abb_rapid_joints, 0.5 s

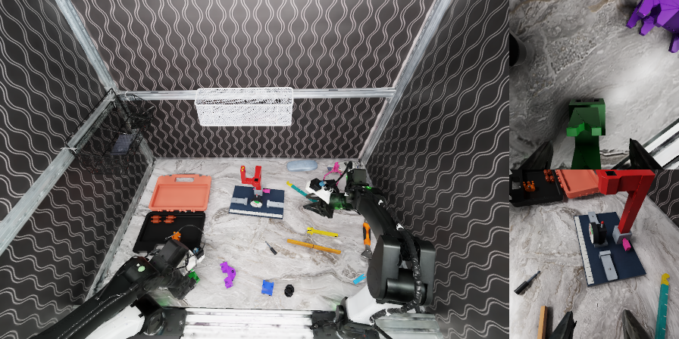R joints -7 93 68 -42 -54 -69, 363 -214 179, 32 78 -54, 94 -33 8, 41. L joints -35 45 27 -56 3 6, 120 216 62, 19 -18 -96, -65 -76 1, 67. Camera -82 -44 870, 66 4 -75, 3 -100 -3
T_ROB_R: MoveAbsJ [-7.0,93.0,67.9,-42.2,-54.5,-68.8], vmax, fine, tool0;
T_ROB_R: g_MoveTo 41.4;
T_ROB_L: MoveAbsJ [-34.5,44.7,26.6,-56.0,2.5,6.0], vmax, fine, tool0;
T_ROB_L: g_MoveTo 67.2;

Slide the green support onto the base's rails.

T_ROB_R: MoveAbsJ [-17.9,80.7,64.4,-55.2,-53.5,-77.1], vmax, fine, tool0;
T_ROB_R: g_MoveTo 40.7;
T_ROB_L: MoveAbsJ [-35.2,45.6,26.7,-55.2,1.0,5.4], vmax, fine, tool0;
T_ROB_L: g_MoveTo 67.7;
